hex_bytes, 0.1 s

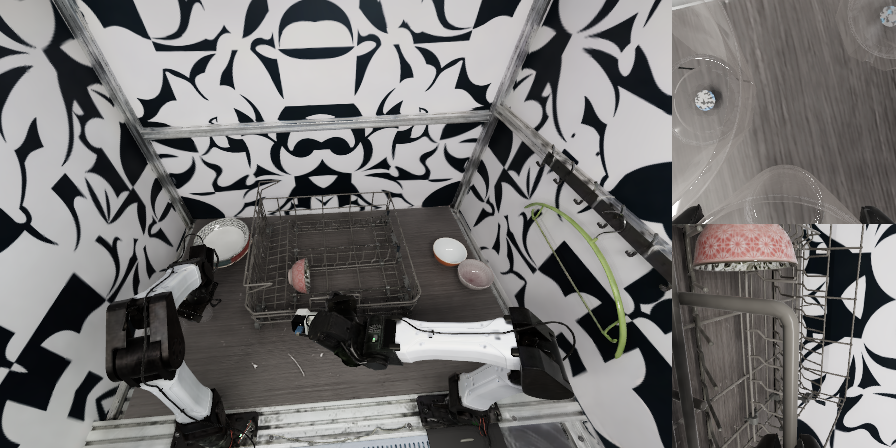R -8 653 357, -22 44 87, -5 -90 44, 6. L -440 805 409, -42 90 4, 14 2 99, 69. Camera 862, -1 73 69, 100 1 0

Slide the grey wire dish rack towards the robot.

7FE7F580180080A7E18938008008008008008005D1
